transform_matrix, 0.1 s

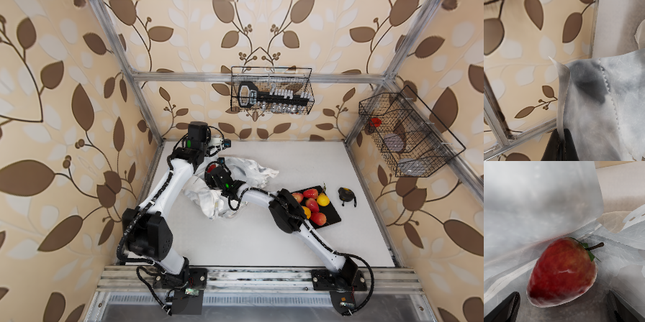R 469 214 29, 75 43 -51, 29 -90 -33, 80. L 475 235 292, 86 7 -51, -51 2 -86, 2. Camera -122 69 890, 62 0 -78, 1 -100 0
right matrix: 0.599 0.292 0.745 0.469 -0.097 -0.898 0.429 0.214 0.795 -0.330 -0.510 0.029; gripper: 0.080
left matrix: 0.054 -0.508 0.859 0.475 -0.997 0.018 0.073 0.235 -0.052 -0.861 -0.506 0.292; gripper: 0.002

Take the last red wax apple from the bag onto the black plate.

right matrix: 0.592 0.299 0.748 0.474 -0.066 -0.907 0.415 0.209 0.803 -0.295 -0.518 0.027
left matrix: 0.036 -0.522 0.852 0.470 -0.998 0.018 0.053 0.229 -0.043 -0.853 -0.520 0.294; gripper: 0.000
